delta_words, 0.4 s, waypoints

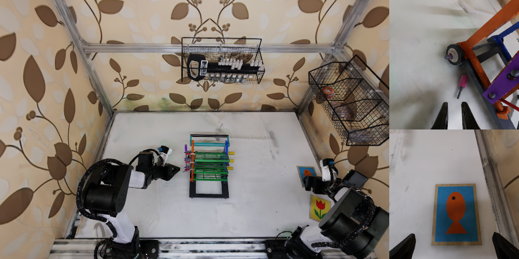R 536 843 397, 5 72 69, 100 2 -8, 93. L -91 860 463, 71 55 44, 70 -53 -48, 16. Camera 898, 0 77 63, 100 0 0

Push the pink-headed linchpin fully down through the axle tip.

R tipaway 0 L right 4 up 1 near 6 tipaway 22 cw 8 tipleft 6 open 1
